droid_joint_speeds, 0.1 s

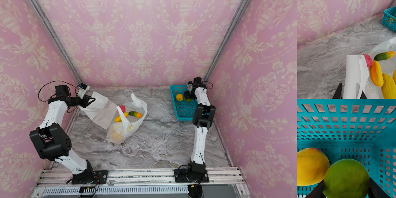R joints -11 145 134 -53 -6 -13, 583 -405 55, 43 2 -90, 4 -100 0, 62. L joints 21 99 86 -42 48 39, 435 335 220, 62 -56 -55, -61 -78 12, 18. Camera -110 -45 880, 63 -1 -77, -1 -100 0

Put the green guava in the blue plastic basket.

[-0.01, 0.05, 0.02, 0.00, -0.02, -0.01, 0.40, 0.00, 0.00, 0.00, 0.00, 0.00, 0.00, 0.85]
